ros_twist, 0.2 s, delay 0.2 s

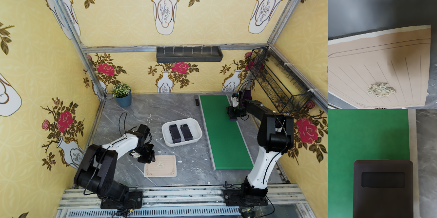R 487 -376 80, 47 -5 -88, -5 -100 3, 47. L 191 154 48, -13 -40 -91, 96 -28 -1, 3. Camera -119 85 871, 64 0 -77, -2 -100 -2

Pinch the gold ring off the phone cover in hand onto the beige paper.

right_twist: {linear: {x: 0.007, y: 0.001, z: -0.026}, angular: {x: 0.00, y: -0.01, z: 0.04}}
right_gripper: {position: 0.003}
left_twist: {linear: {x: 0.000, y: -0.002, z: -0.001}, angular: {x: 0.00, y: 0.00, z: 0.00}}
left_gripper: {position: 0.000}
